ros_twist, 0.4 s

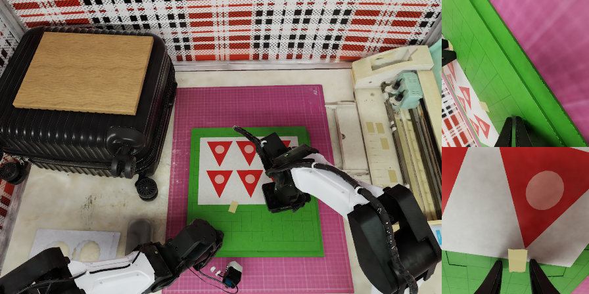R 299 -131 22, -2 0 -100, 23 -97 0, 32. L 220 29 22, 47 -47 -75, -52 54 -66, 3. Camera 9 -13 902, 46 4 -89, 1 -100 -4

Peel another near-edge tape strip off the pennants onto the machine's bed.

right_twist: {linear: {x: -0.001, y: 0.000, z: -0.003}, angular: {x: -0.01, y: -0.01, z: -0.01}}
right_gripper: {position: 0.014}
left_twist: {linear: {x: 0.001, y: -0.001, z: 0.003}, angular: {x: -0.01, y: 0.00, z: 0.00}}
left_gripper: {position: 0.003}
